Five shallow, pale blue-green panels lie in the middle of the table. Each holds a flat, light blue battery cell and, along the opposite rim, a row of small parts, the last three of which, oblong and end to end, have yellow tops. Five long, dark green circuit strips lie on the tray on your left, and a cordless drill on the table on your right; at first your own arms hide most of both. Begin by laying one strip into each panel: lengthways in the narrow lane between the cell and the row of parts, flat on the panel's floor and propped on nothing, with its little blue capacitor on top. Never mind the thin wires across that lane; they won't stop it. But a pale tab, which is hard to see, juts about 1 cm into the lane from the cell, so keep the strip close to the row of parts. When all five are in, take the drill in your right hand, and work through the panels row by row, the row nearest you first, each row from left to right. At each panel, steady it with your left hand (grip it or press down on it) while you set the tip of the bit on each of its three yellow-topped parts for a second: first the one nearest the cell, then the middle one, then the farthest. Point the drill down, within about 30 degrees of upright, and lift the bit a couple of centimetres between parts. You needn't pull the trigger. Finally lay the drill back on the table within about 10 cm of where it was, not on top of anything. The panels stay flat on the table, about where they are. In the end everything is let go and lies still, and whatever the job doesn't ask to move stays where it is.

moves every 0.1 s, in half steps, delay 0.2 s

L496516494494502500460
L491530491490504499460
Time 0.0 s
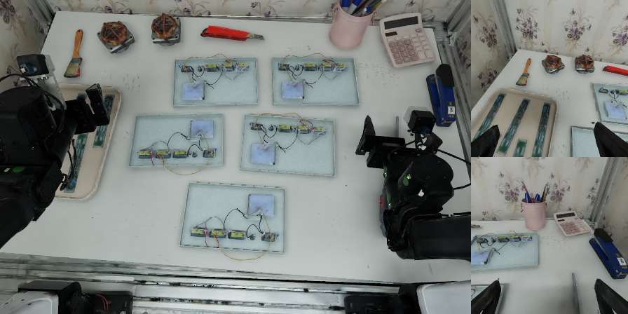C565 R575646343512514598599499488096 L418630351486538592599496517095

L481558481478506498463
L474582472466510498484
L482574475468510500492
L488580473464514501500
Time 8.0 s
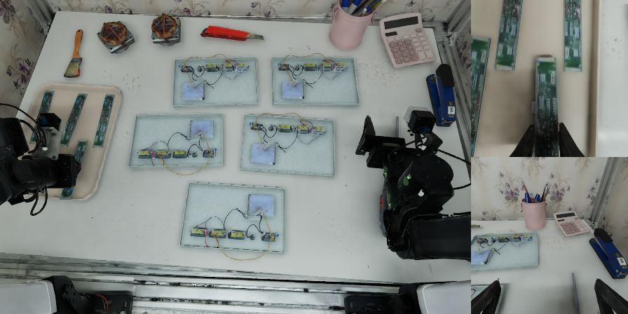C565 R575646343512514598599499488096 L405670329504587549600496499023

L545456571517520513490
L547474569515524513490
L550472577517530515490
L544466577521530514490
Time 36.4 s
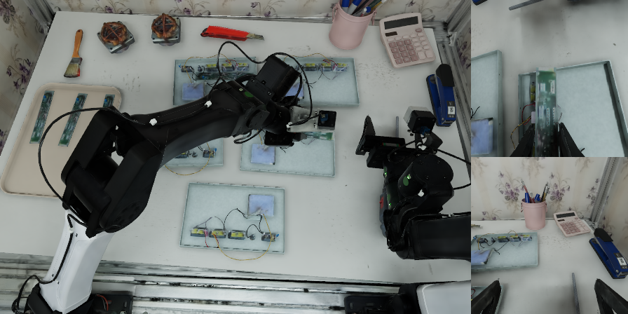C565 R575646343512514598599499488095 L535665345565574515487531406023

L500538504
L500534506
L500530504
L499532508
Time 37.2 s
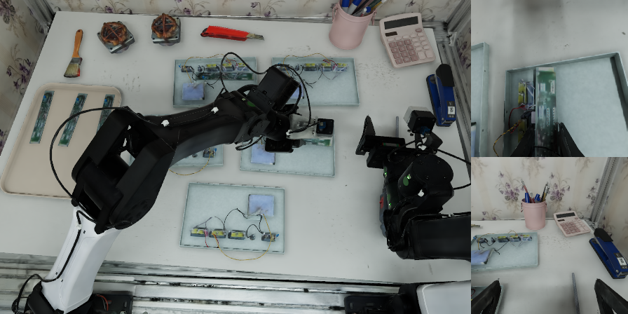C565 R575646343512514598599499488095 L535673345565575515487530405023

L503504510
L503504510
L503504510
L503504508
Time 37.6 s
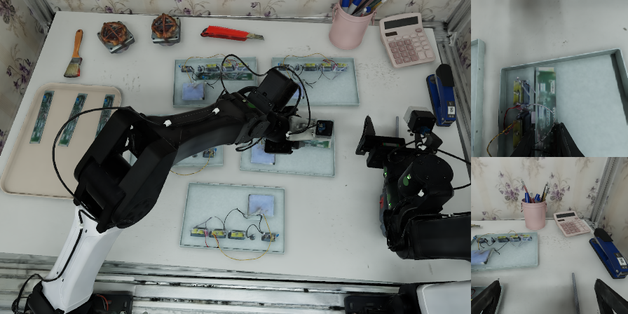C565 R575646343512514598599499488095 L535674345564575515487530405023

L500502506
L498500504
L498498504
L498498504
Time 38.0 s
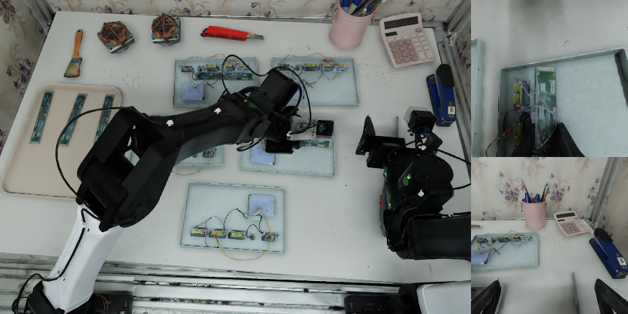C565 R575646343512514598599499488095 L535674346564575515487530405023

hold
hold
hold
hold
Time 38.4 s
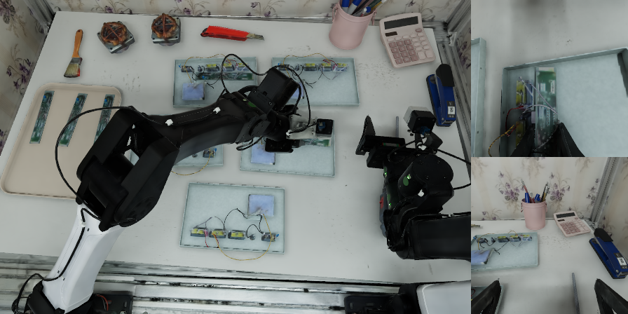C565 R575646343512514598599499488095 L535674347565575515488530405023

hold
L502500498500502500514
L502500498500502500507
hold
hold
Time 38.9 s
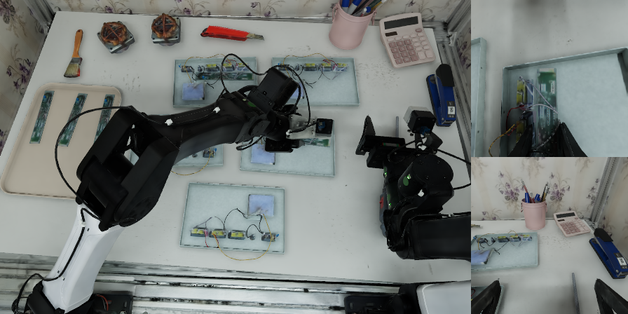C565 R575646343512514598599499488095 L535674347565575515488530405029

L498502498
L500504498
L500502498
L498490494
L497478490
L497456484
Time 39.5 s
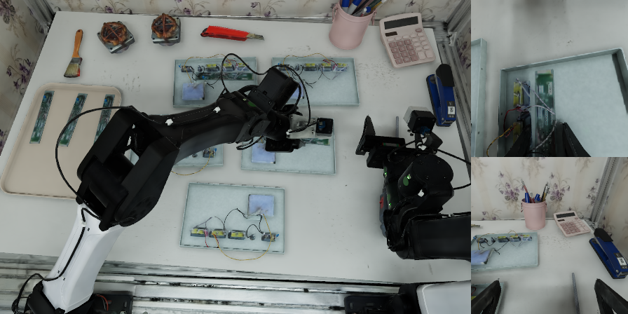C565 R575646343512514598599499488095 L535674347565575515488530405030

L496432476
L469414482500498500500
L447396490
L421414496502490500500
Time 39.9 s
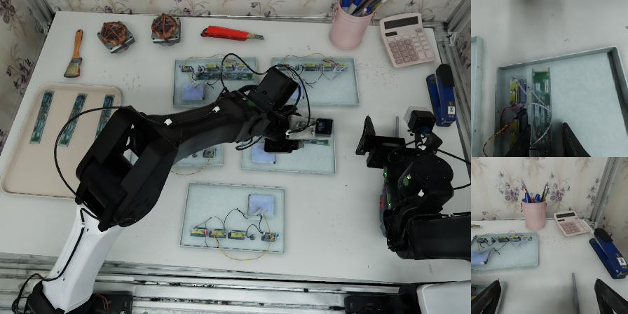C565 R575646343512514598599499488095 L534673345564576514488528405030

L404444503500482502500
L410474501498482504500
L414486500496478504500
L416482504500476502500
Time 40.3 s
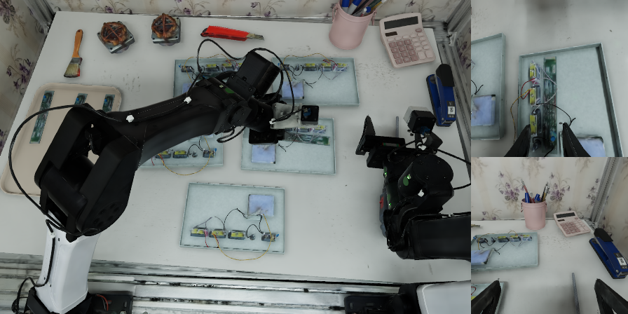C565 R575646343512514598599499488095 L524663346563576517493528404030

L422472508502474500500
L419466514504472498500
L417464518504470498500
L421470514504470500500
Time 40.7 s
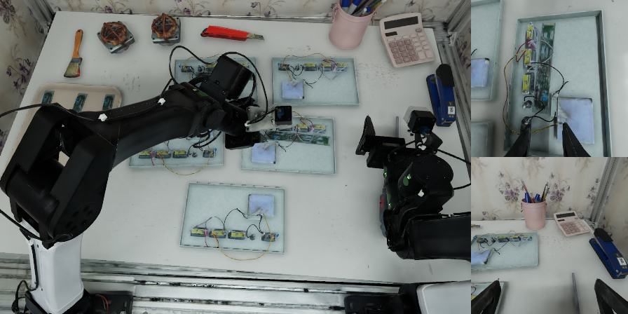C565 R575646343512514598599499488095 L511665345559578519502523403030

L417474514502468502500
L415476512502468502500
L421478510502470502500
L415478510502466502500
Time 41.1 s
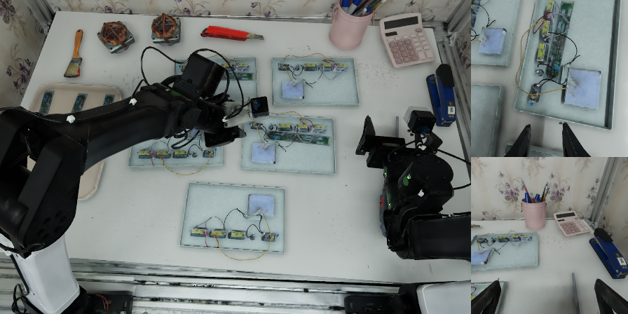C565 R575646343512514598599499488095 L498663347556579526515521403030

L413478510502464500500
L418478508500468500500
L415478512500466500500
L411480511500464502500
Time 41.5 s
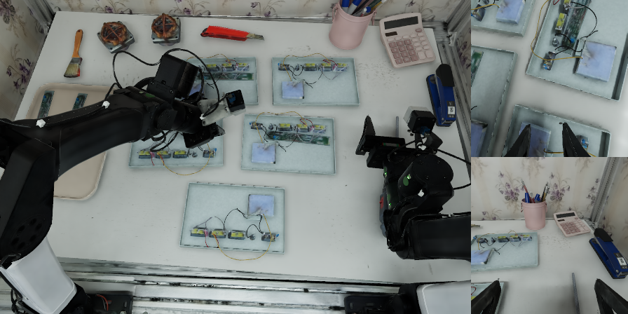C565 R575646343512514598599499488095 L486663349551580532529519406030

L416484504498466502500
L412486504498464502500
L410486505498464502500
L416488500498466502500
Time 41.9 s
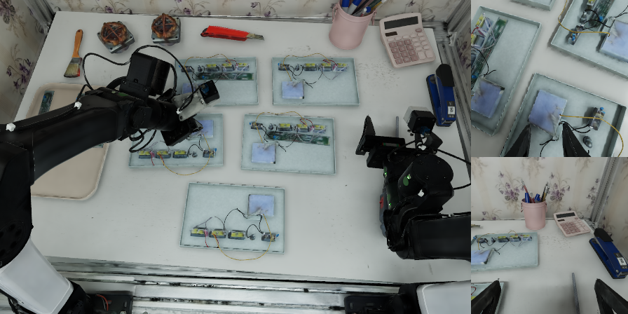C565 R575646343512514598599499488095 L473662351546580538544517412030

L412488500496464502500
L410488499496464502500
L415490496496466502500
L411492494494464502500
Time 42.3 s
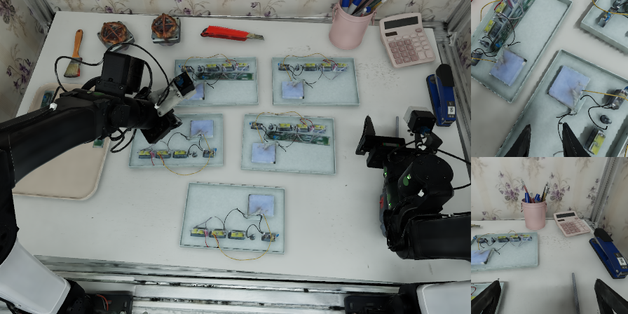C565 R575646343512514598599499488095 L461661354539581544558515420030

L411492494494464500500
L417492492494466500500
L411494492494466500500
L411492490494464500500
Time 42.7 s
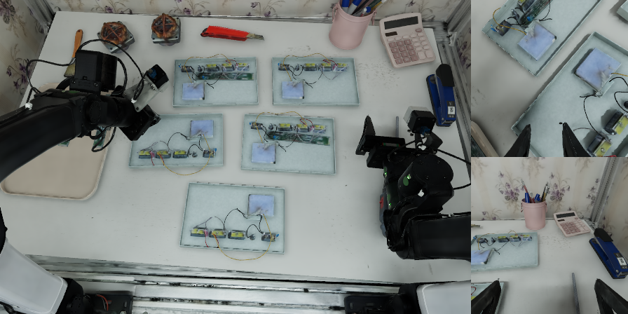C565 R575646343512514598599499488095 L448661356533582548571512430030

L417492490494468502500
L415492490494466502500
L413490492494466500500
L419488494496468500500
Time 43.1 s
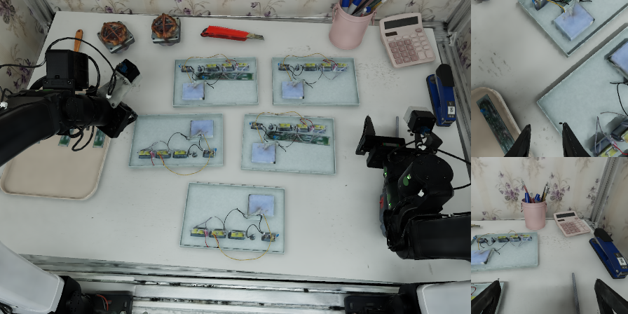C565 R575646343512514598599499488095 L434661357526583550581509442030

L416488498496466500500
L416486502496466500500
L420486504498470500500
L416492504496468500500
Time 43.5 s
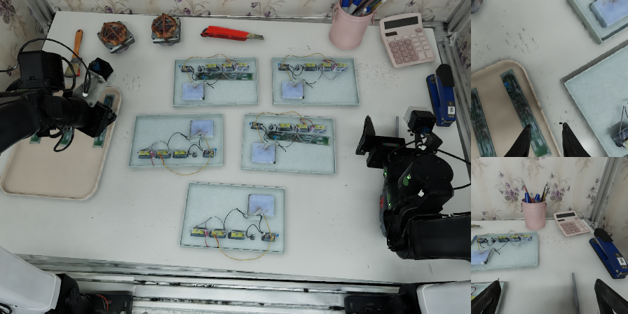C565 R575646343512514598599499488095 L422662357519584551589506456030

L414502500492468501500
L422504500492470501500
L418502498492470499500
L416500498494470498500
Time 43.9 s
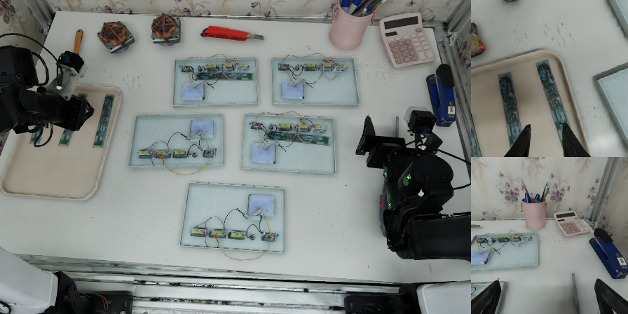C565 R575646343512514598599499488095 L409660359513584553595505470030

L422498498494472498500
L420504498494474498500
L424508498494476498500
L428512497494476498500
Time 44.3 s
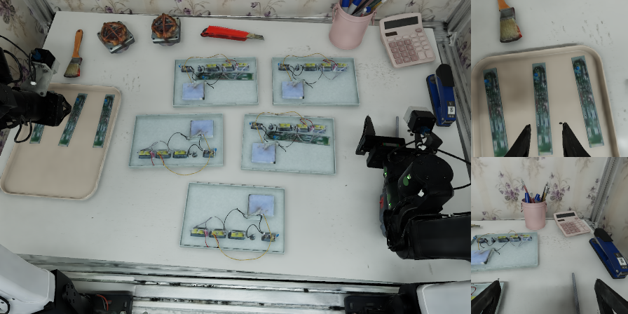C565 R575646343512514598599499488095 L395660360507584553599502483030

L451510494494482498500
L464510495494486500500
L470510496496490500500
L466512496496490500500
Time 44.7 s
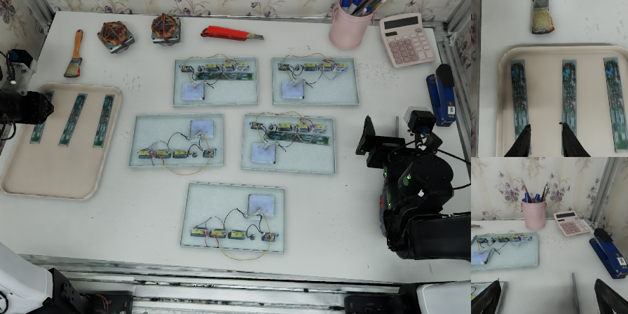C565 R575646343512514598599499488095 L385662361503585552600501493030

L466512495496490500500
L472508496498492502500
L478504498498492502500
L480502499498494502500
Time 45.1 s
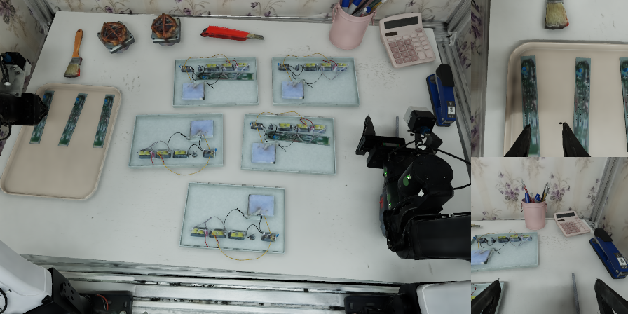C565 R575646343512514598599499488095 L380664361502586551600500497030

L476502502500494502500
L476504500500492502500
L482502497498494502500
L488500499
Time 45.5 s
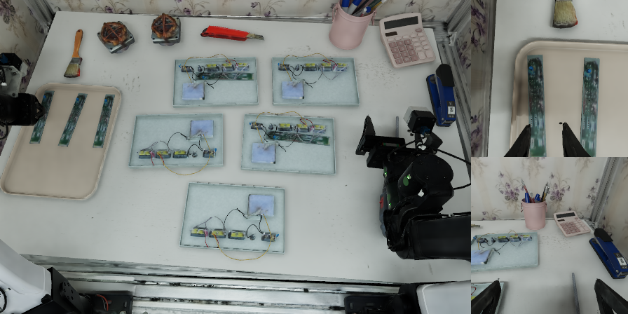C565 R575646343512514598599499488095 L378666361501586551600499499030

L492496501
L494496496
L494498496
L494498496
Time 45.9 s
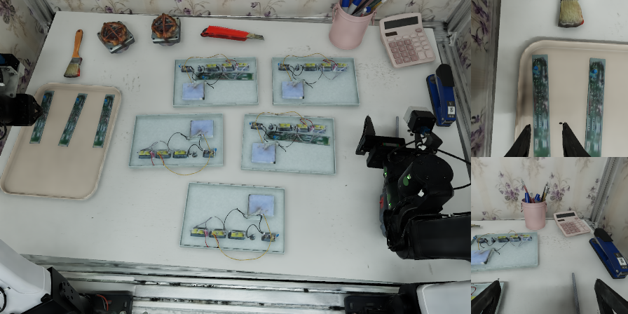C565 R575646343512514598599499488095 L377666362501586551600499500030

L494498496
L496498496
L496498496
L498498496
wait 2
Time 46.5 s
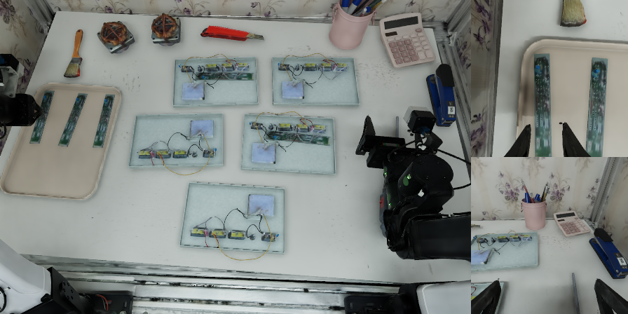C565 R575646343512514598599499488095 L376666361500586550600500501030

hold
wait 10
L498508500502500500506
L496520500502500500506
L494534500
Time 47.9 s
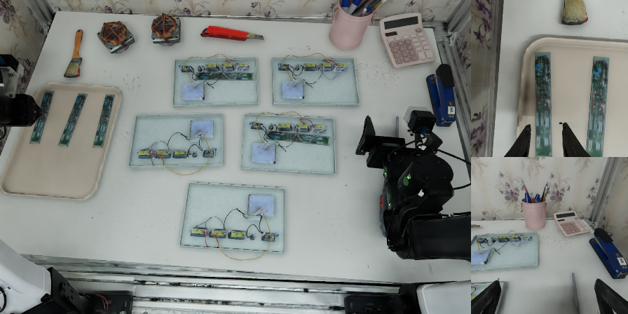C565 R575646343512514598599499488095 L376666361499587550600500501031

L496544498
L500544498
L504550498
L506554498
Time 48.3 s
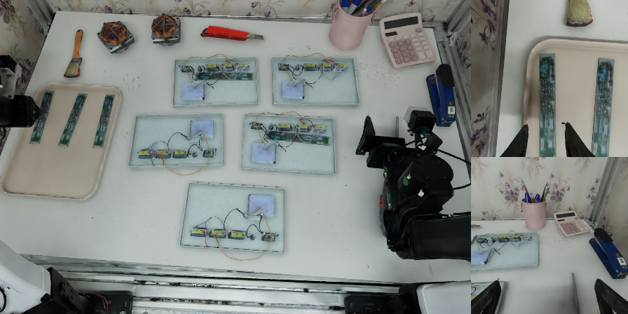C565 R575646343512514598599499488095 L374667361498586552600501502035

L508556495
L508552495
L507548491494502496500
L509548489494502496500
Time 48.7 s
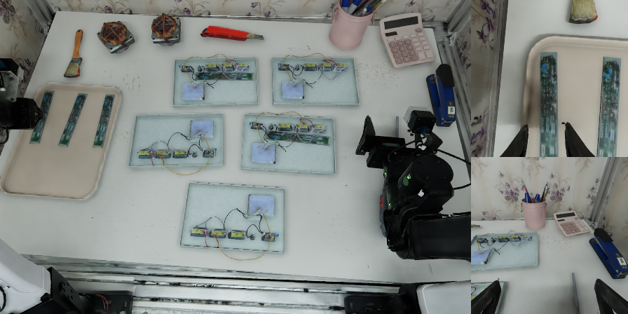C565 R575646343512514598599499488095 L374670362497585552600502502035

L511552487492502495500
L509550487492502495500
L509544489492502497500
L507538489494502496500
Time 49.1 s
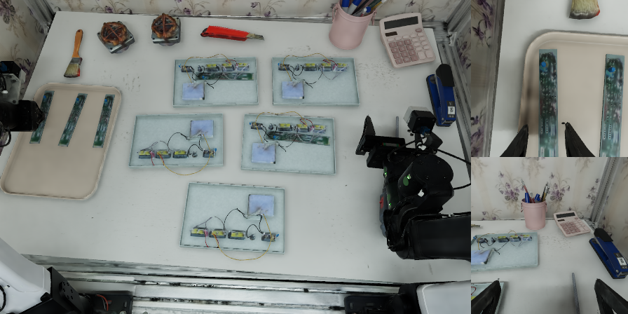C565 R575646343512514598599499488095 L374671361498586552600501502035

L507536491494502496500
L507536491494502496500
L507536491494502496500
L507532491494502496500
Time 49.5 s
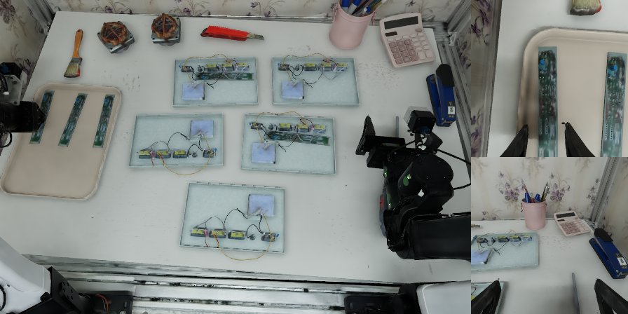C565 R575646343512514598599499488095 L374672361498586551600501502035

L508520493
L504506500
L504506498
L504506498
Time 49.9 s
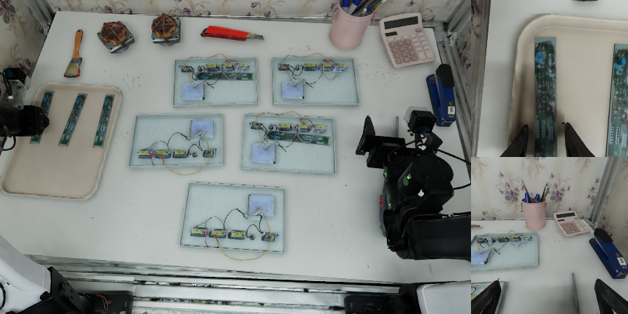C565 R575646343512514598599499488095 L375676360499587549600500502035

L504506498
L504506498
L504506498
L504506496
L504506496
L504506496
L504504496
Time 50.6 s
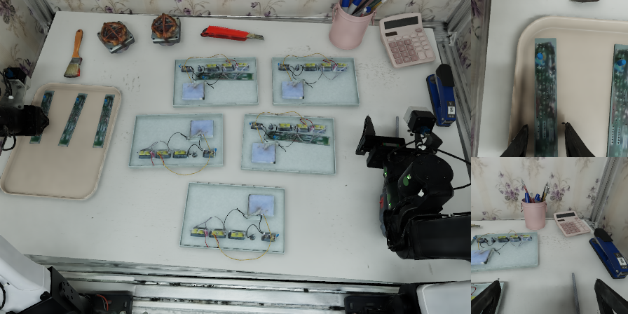C565 R575646343512514598599499488095 L375676360499587550600500502035

L504506496
L504506496
L504504496
L504504496
L504504496
L504504496
L504504498
L504504498500500498480
L502504498500500500480
L502504498500500500489
L502504496498500500493
L502504496498500500493
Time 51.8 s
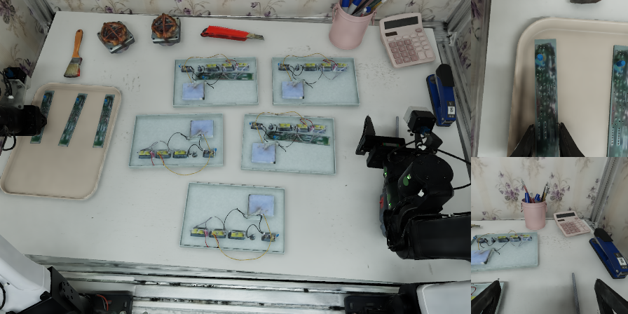C565 R575646343512514598599499488095 L375676361499586550600500501023

L502504496498500500493
L502460500
L500416502502500500490
L500418502
L496422506506500504490
L489428517513498507490
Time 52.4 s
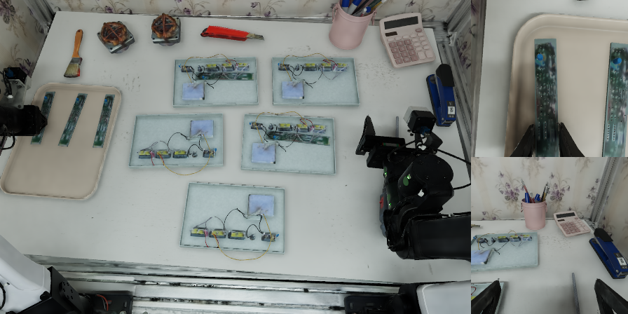C565 R575646343512514598599499488095 L376675359502588547600498501023

L486430523515498511490
L506410522517502511490
L528388520517504511490
L549394516517518507490
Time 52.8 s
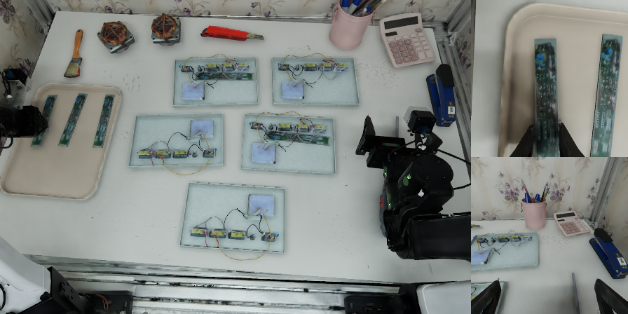C565 R575646343512514598599499488095 L377674357504590544600495501023

L571420511514532505504
L576452502510542499500
L578468496508550497490
L578470496508554495490
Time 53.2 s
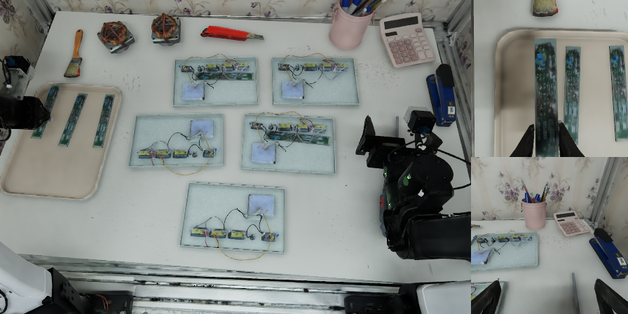C565 R575646343512514598599499488095 L385664357508588546600496492023

L576466498510556497490
L576464500512556497490
L574462503512556495504
L571462505512558495500
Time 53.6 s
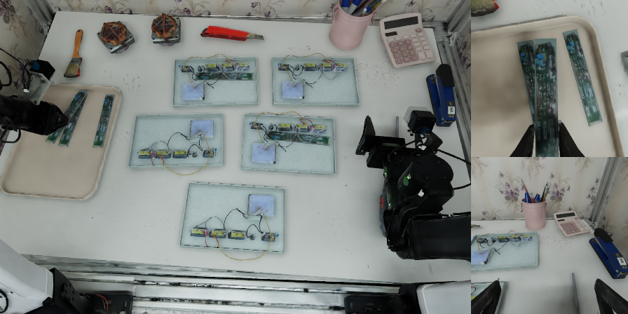C565 R575646343512514598599499488095 L397665354523589540594490468023

L569462507512558495490
L569470505510558495490
L570480501506558494490
L572484497504558494490
